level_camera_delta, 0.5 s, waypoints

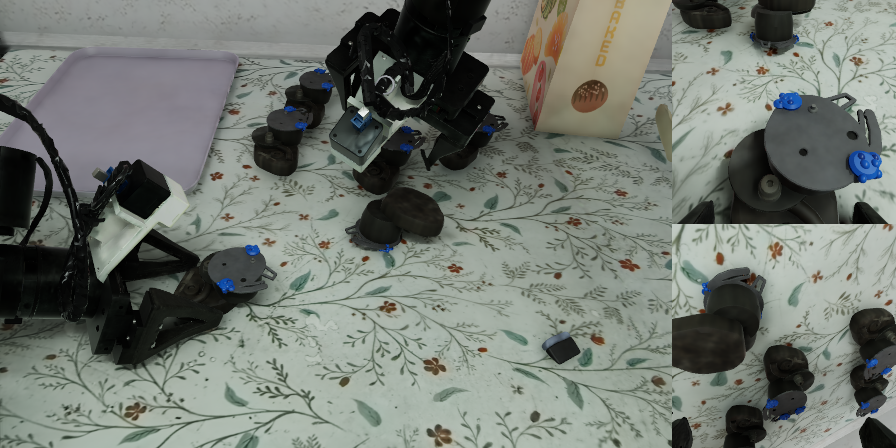R 62 287 480, -17 93 31, -82 -31 48, 91. L -121 396 365, 81 44 38, 42 -1 -91, 74. Camera 413, 2 65 76, 100 -3 0

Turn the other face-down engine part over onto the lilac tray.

R530527466482500484501 L500499501501500500501
